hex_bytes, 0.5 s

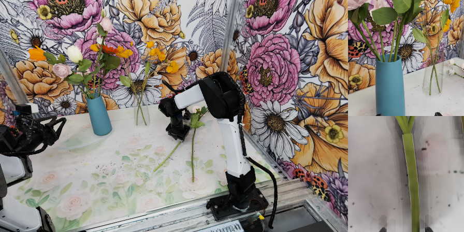R 30 612 679, 12 97 23, 86 2 -51, 33. L -424 389 534, 35 -8 93, 93 -2 -36, 45. Camera 633, 0 57 82, 100 0 0

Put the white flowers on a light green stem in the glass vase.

8057FE7FF7F77FE801A18800800800800800800837
